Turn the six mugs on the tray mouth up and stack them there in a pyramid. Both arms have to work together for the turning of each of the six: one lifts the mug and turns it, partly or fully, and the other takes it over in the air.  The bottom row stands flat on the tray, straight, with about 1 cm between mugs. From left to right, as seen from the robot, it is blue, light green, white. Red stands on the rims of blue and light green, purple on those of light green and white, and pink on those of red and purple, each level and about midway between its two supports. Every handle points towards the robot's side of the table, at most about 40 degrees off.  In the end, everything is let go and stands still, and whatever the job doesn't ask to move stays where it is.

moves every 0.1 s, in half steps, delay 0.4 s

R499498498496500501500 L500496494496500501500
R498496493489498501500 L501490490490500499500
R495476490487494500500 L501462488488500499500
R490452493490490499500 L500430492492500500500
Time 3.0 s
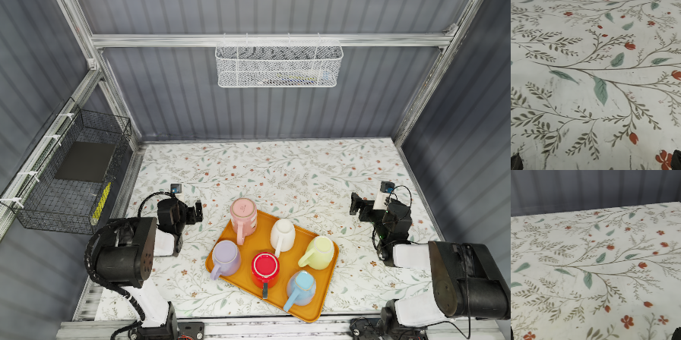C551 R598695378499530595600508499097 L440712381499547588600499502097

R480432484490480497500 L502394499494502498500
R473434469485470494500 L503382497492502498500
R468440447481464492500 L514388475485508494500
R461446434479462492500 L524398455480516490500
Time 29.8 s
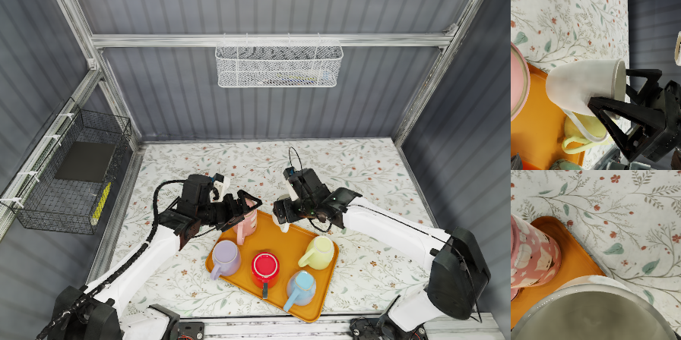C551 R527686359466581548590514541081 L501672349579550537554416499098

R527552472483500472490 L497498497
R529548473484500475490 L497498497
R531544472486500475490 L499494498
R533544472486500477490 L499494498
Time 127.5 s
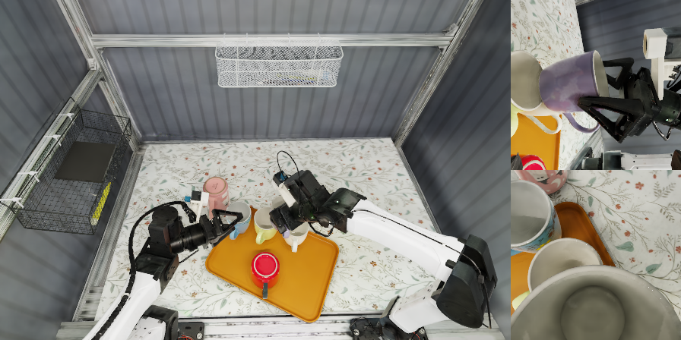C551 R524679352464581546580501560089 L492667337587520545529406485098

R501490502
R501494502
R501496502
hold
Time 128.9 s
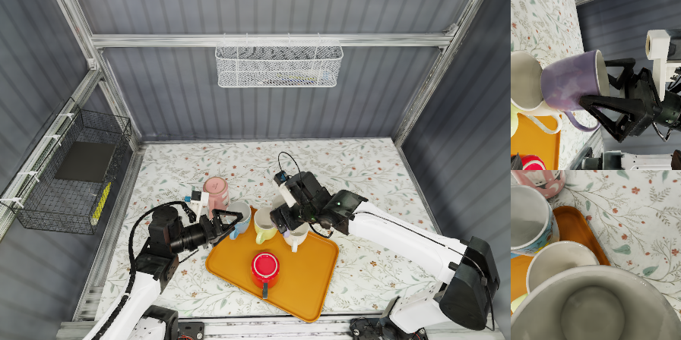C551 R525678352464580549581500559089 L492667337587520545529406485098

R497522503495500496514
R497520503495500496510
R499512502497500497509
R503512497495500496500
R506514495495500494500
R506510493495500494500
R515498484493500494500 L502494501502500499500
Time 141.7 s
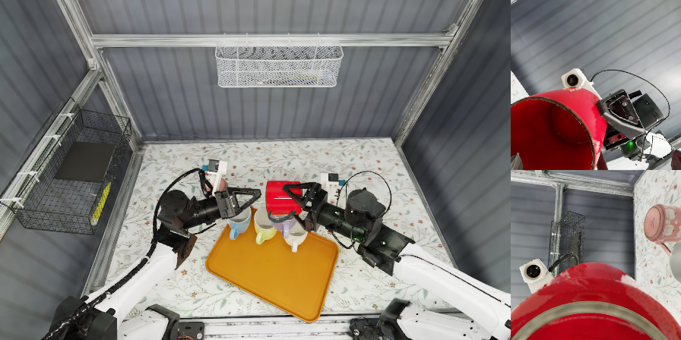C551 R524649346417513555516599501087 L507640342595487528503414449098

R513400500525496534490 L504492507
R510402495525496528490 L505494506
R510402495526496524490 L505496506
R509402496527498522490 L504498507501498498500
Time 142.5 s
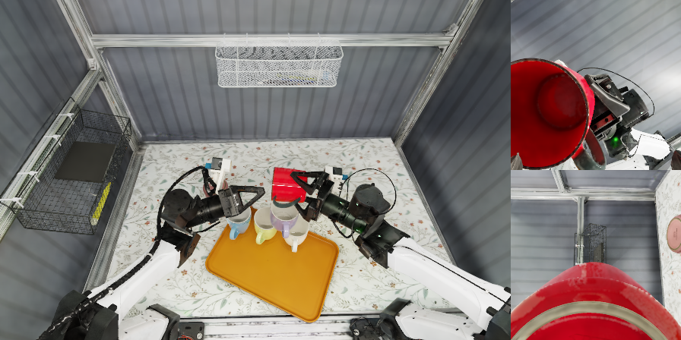C551 R526646353417502556501600498087 L509639342595485527502415447098

R504394487529496521490 L499496504
R504394487529496521490 L499498502
R504394487529496521490 L499498502
R504402487527498520490
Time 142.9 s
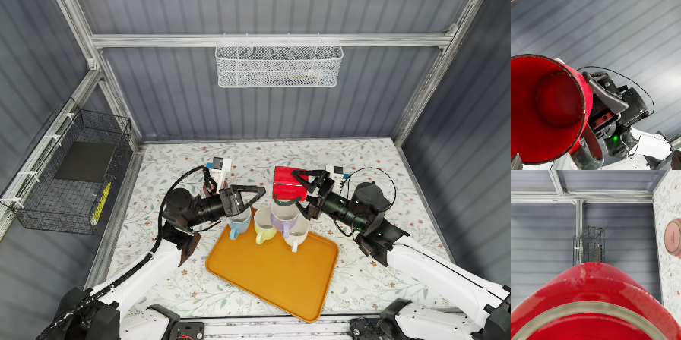C551 R527647354418503557502600497087 L509639343595485527502415447098

R506420487524498517490
R506440487519500514490
R505458491514500510490
R503476497508500507490
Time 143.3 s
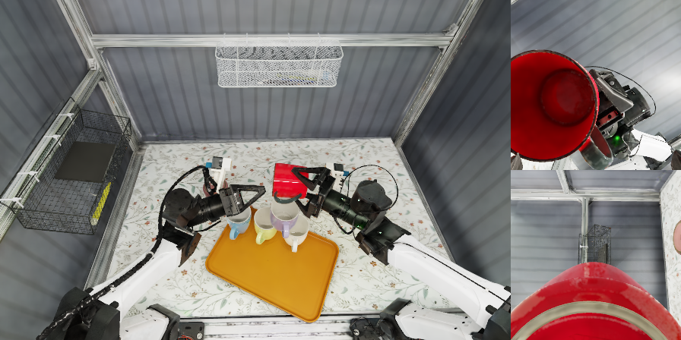C551 R527644354417501556500600499087 L509638343595484528502415447098

R500490500
hold
R499504502
R499506502
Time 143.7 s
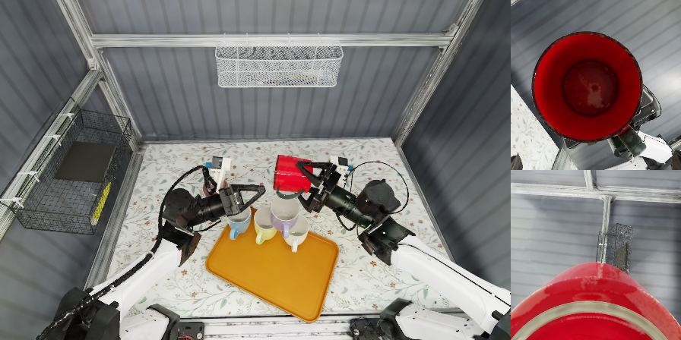C551 R527635352417490555493599508087 L509638343595484528502415447098

R499508502
R499508502
R499508502
R499506502
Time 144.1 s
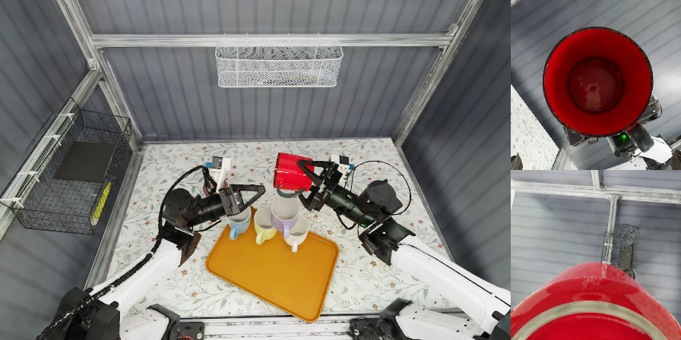C551 R527633352417487554491599510087 L509638343595484528502415447098

R499506502
R499506502
R498506501
R499504502 L512496508499498502500
R500500500 L524492517
L538482528
L546480536
L531490528501494504500
L528492525501494504500
L526496524501496504500
L526496524
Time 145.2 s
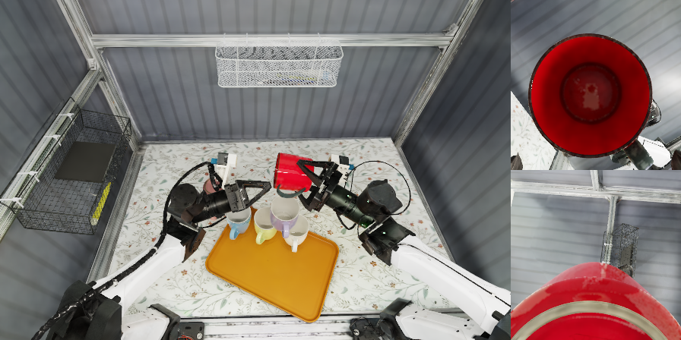C551 R527633352417487555491599510087 L513636345595484527501415447098

L524498524
L520498518
L520496516
L513500512
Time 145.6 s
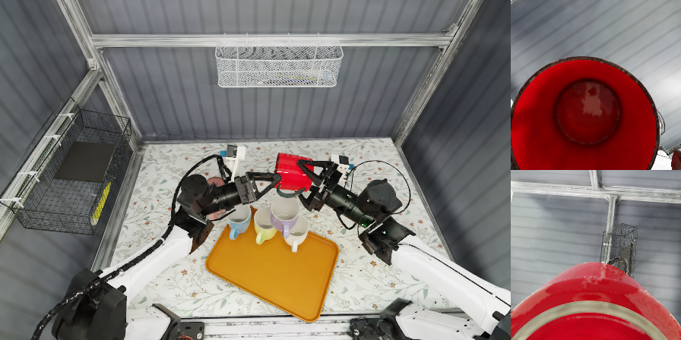C551 R527633352417488555492599509087 L519633348595484528502415447098

L513500512
L513498512
L515498513
L514498510
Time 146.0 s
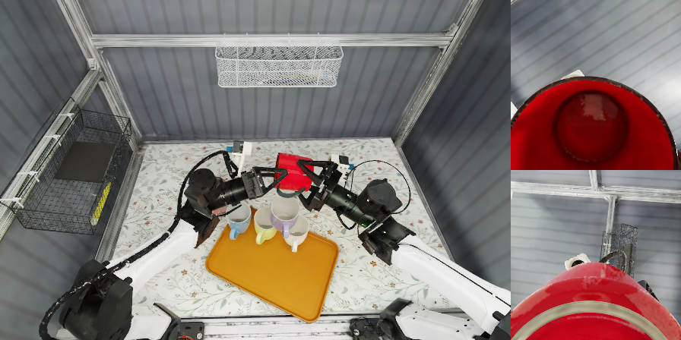C551 R527633352417488555492599509087 L522632351595485528502415447098

L512498510
L510500509
L507500506
L503502505
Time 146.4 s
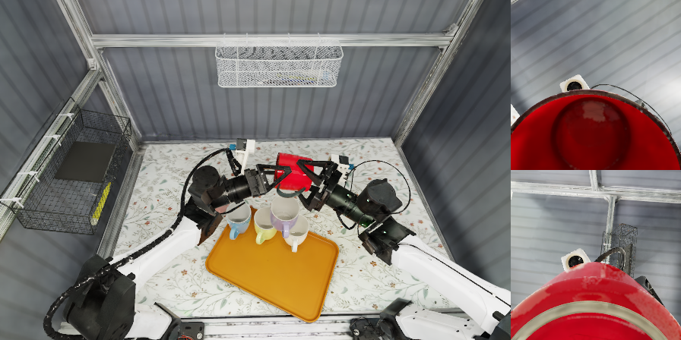C551 R527633352417488555492599509087 L524631352595485528502415447098

L503502505
L503502503
L503502503
L501504502
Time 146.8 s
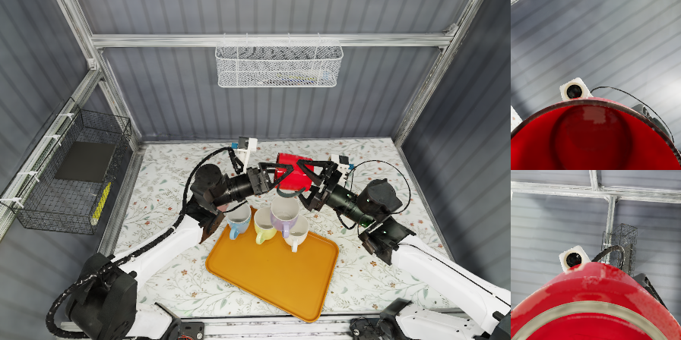C551 R527633352417488555492599509087 L525631352595485529502415448098

L501504502
L501504502
hold
hold
hold
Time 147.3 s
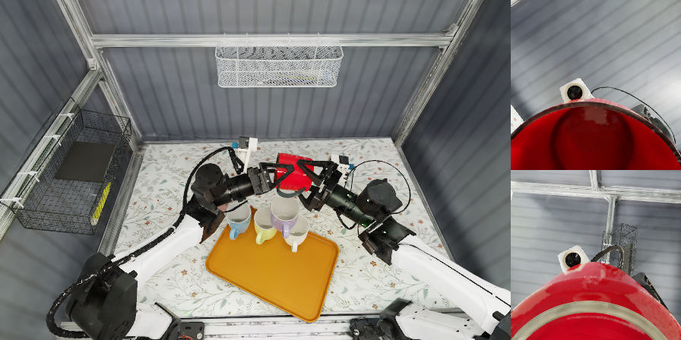C551 R527633352417488555492599509087 L525631353595485529503415447098

hold
L500498500501502498460
L500498500501502498460
L501498498501502498460
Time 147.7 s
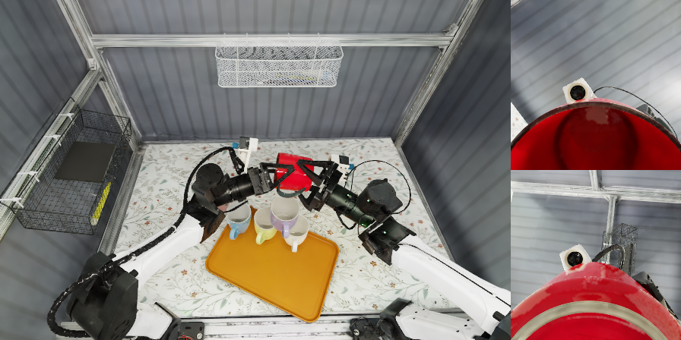C551 R527633352417488555492599509087 L525632353595486529504415447098

L499498498501502498460
L499498498501502498460
R497532503492500493490 L494470492510500493490
R494562507481500486490 L491444487518500487490
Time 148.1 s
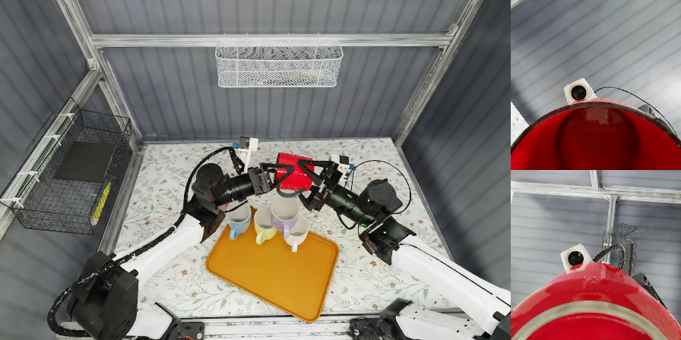C551 R528632352417488555492599509087 L525632353595486529504415447088

R494562507481500486490 L491446487518500487490
R494562507481500488514 L491446489518500489490
R496562507481500488511 L491448489518500489490
R496560507481500488510 L491448487518500489490
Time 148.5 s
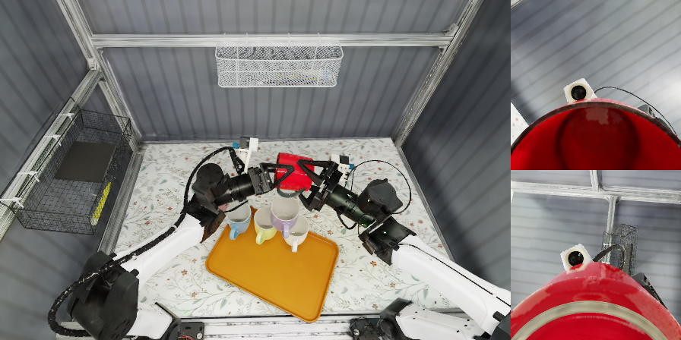C551 R528632352417488555492599510087 L525632353595486529504416447088

R496562507481500488500 L491448487518500489490
R494562507481498488500 L491448487518500489490
R494560507481498488500 L491450487515500490490
R499558504482498489500 L493456488513500491490
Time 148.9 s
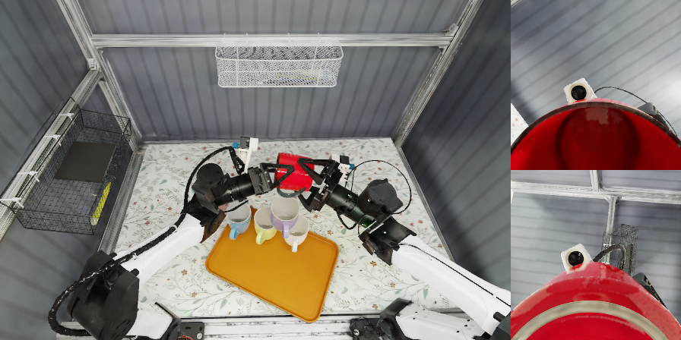C551 R528632352417488555492599510097 L525632353595486529503416446088

R502558501482498489500 L493456488513500491490
R507558496482498489500 L485464494513496500490
R514560494482498489500 L477472500510492507490
R521562492481500488500 L462472503510486517490
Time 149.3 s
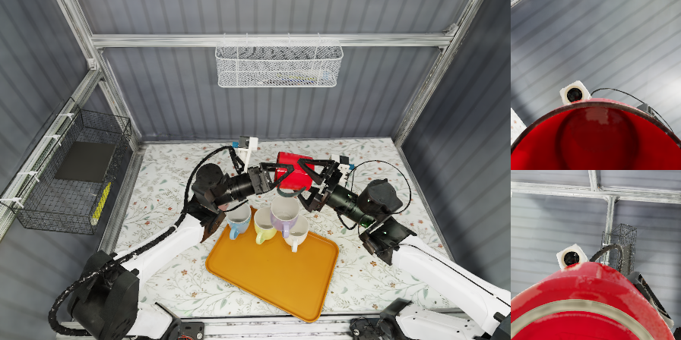C551 R528633352417488555492599509097 L525631353595484528503416445088

R524564488481500488500 L443472509507480525490
R527566485479500488500 L427464514509476532490
R532568484479500488500 L421462514510476538490
R535570487477502485500 L424470511508480544490
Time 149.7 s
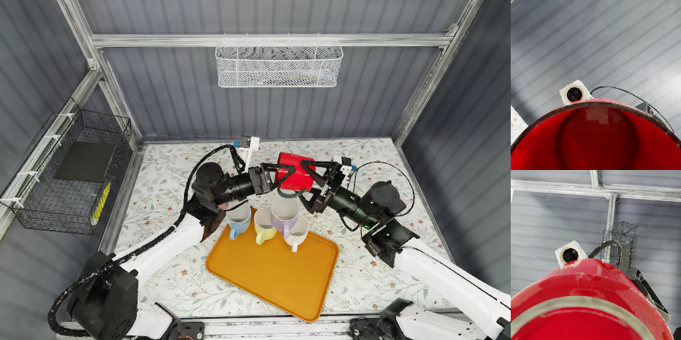C551 R529633350417488554492599509098 L525630352595486527504417444088

R537544481487502488500 L432510513497482553490
R533522478496502486500 L442556521484484562490
R528518481499504483500 L447586526475486566490
R518524487498504477500 L450598527472488567490
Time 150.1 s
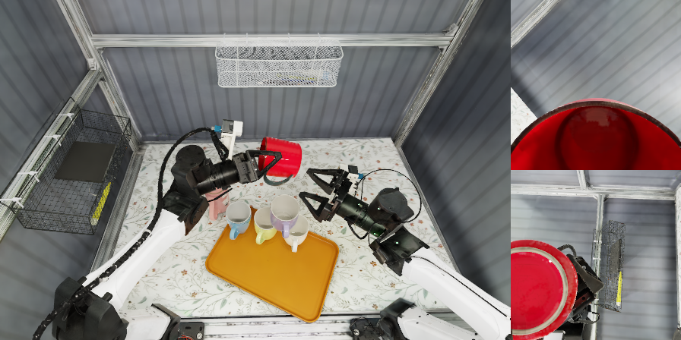C551 R534639348417495555496600503098 L514616354592491537519426436088

R515524490499506475500 L452606528472490569490
R512516495503508474500 L455614526472492569490
R511500497507510475500 L454616522472494569490
R510490501511510476500 L458620515472496569490
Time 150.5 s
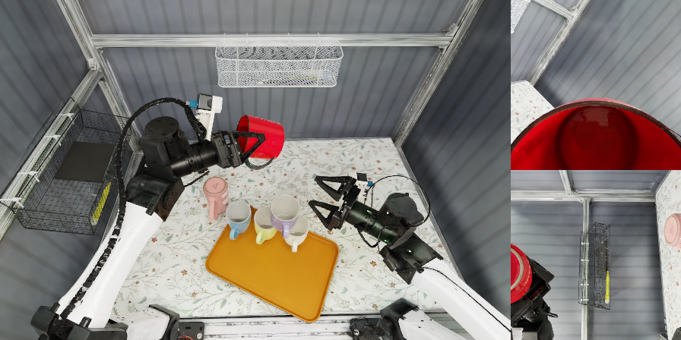C551 R540643345418502557502600498098 L504604356588504547540440431088

R506486500513510477500 L462622510474500569490
R506486502513510477500 L467630505474502569490
R506486502513512477500 L470634504472504569490
R507484504514512479500 L477644500472508569490
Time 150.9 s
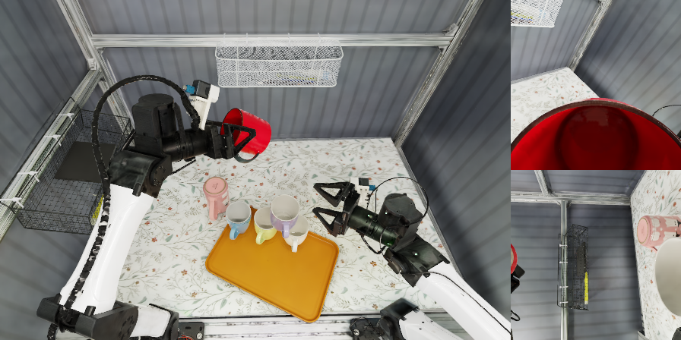C551 R541648343420514559513599495098 L497606361580525554559455433088

R507484504514512479500 L482648497470510568490
R508484507514512481500 L491660489468514568490
R509480505513510483500 L494664486468516568490
R508480507513510485500 L495666482467516563490
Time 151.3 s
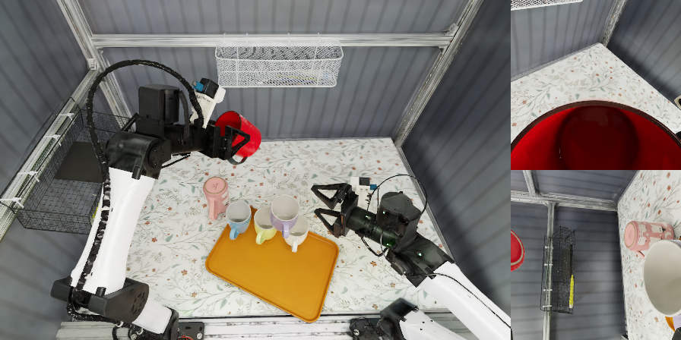C551 R541648342424521561524597496098 L492612365569545557571474435088

R507482504512508487500 L498668479466516561490
R505482504511506491500 L494646477466512546490
R505480506510506493500 L490630476467510541490
R505478506510506493500 L495632474468512539490
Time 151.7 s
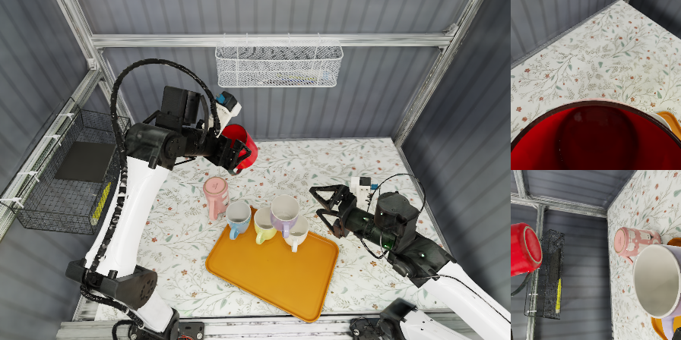C551 R541648342428526564532595498098 L493625366556564553573493432088

R505474504510506493500 L504644472467514541490
R505480504510504493500 L508646471466514538490
R506492502506504493500 L512646472468510530490
R504500499504504493500 L510644474472506523490
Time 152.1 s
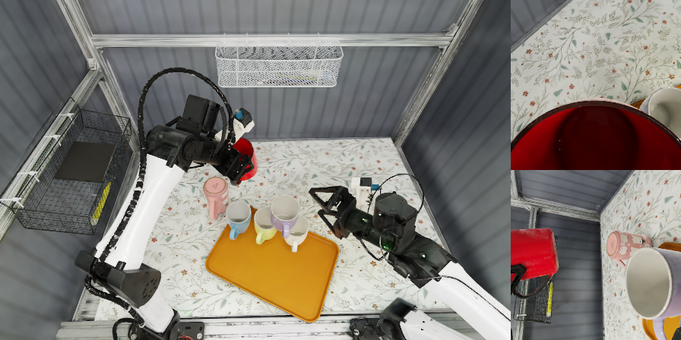C551 R542649342430529566537593498098 L494636367546574549570504428088

R503498497502502494500 L508634471474504519490
R503496497 L502614465477504516490
R505492497503502497500 L498588464480502513490
R503492497 L492580462480500511490
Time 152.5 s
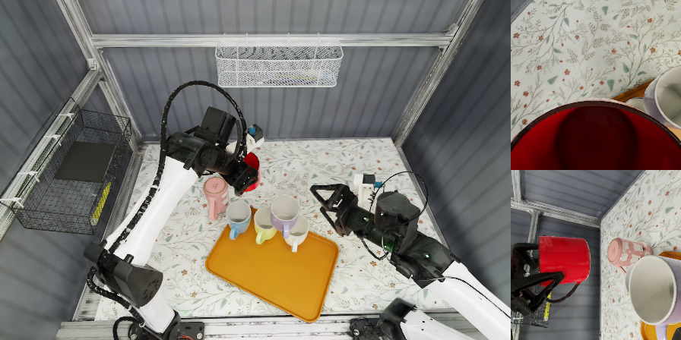C551 R542647342433528568540592501098 L498649366540581543565508424088

R503490497 L488574457478500510490
R503490497 L484564456478500510490
R503488497 L482558453478500512490
R501488496 L481558451478500512490
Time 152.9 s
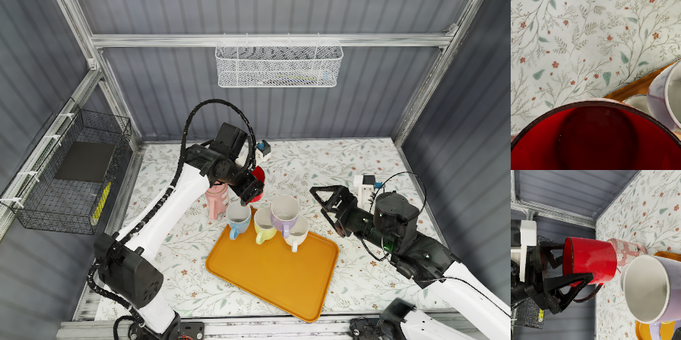C551 R543647342434530569542591501098 L501662366538584539563508423088

R501488496 L478562446475500514490
R501488496 L476566445473500515490
R501488498504500501500 L476566445473500515490
R501488498 L476564447473500515490
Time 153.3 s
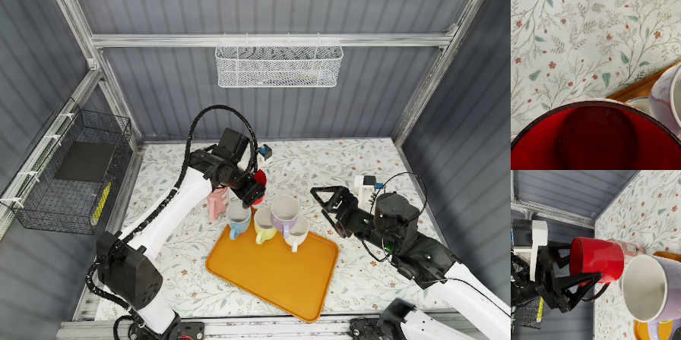C551 R543647341434530569543590501098 L502665366538583540563508423088

R501488498 L476560447473500513490
R501490498 L475554449475500514490
R501492498 L475550451475500514490
L475550451475500514490
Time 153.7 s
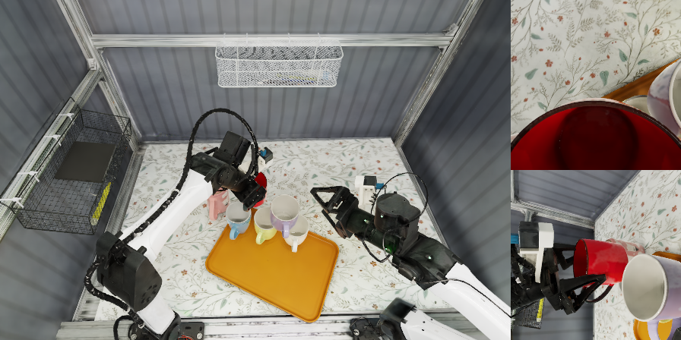C551 R543647341434530569543590501098 L502667365538584539563507422088

L475550449475500514490
L477544452476500512490
L479534458480500511490
L484520470485500508490
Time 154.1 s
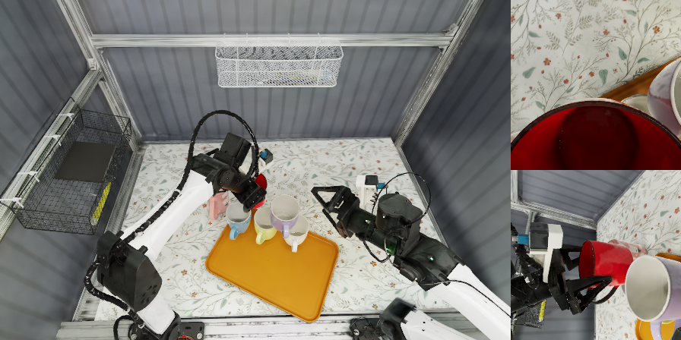C551 R543646341434529570542591502098 L502668365538584538563507422088

L488512478490500505490
L492508485493500504490
L496506493
L499504496
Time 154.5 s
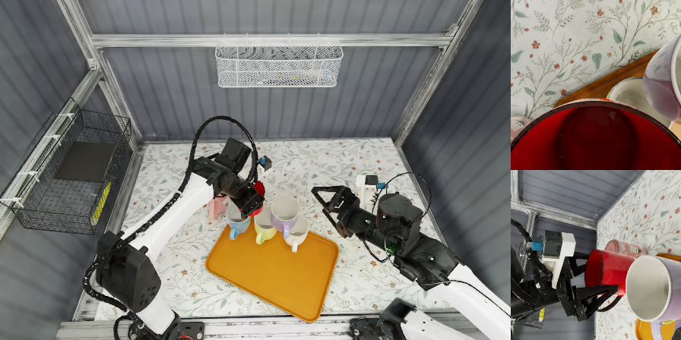C551 R543646341434529570542591502098 L500673361535588533563504422088

hold
hold
hold
hold
